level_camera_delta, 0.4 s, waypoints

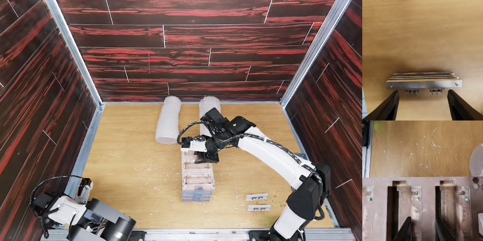R 60 684 365, -50 86 -1, -2 0 100, 28. L -384 851 222, 2 94 33, 100 -1 -4, 61. Camera 890, 0 78 63, 100 1 0

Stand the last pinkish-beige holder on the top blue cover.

R502510502499504498472 L504502528499500499501
